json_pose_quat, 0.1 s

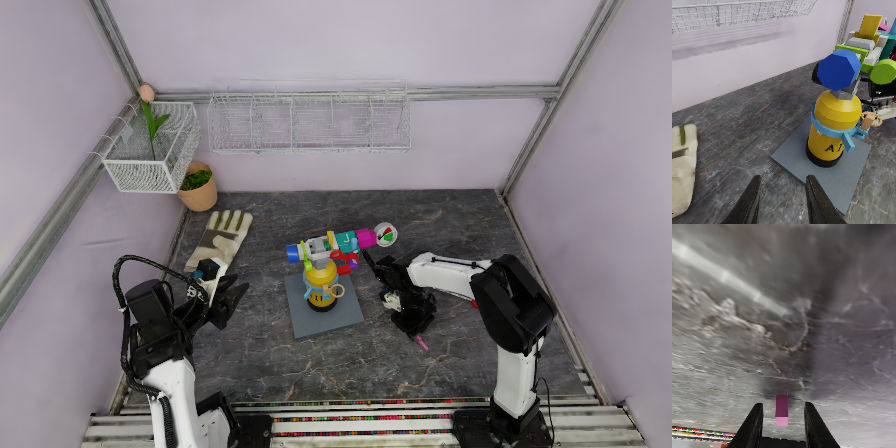R 217 -152 20, -26 -20 -94, 60 -80 1, 32. L 255 272 231, 76 -58 -29, -61 -79 -1, 30. Camera -110 67 878, 63 -2 -77, -2 -100 0
{"right": {"position": [0.217, -0.152, 0.020], "rotation": [0.057, 0.936, 0.311, -0.158], "gripper": 0.032}, "left": {"position": [0.255, 0.272, 0.231], "rotation": [0.186, 0.760, -0.262, 0.565], "gripper": 0.030}}

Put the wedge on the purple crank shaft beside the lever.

{"right": {"gripper": 0.000}, "left": {"rotation": [0.185, 0.759, -0.263, 0.566]}}
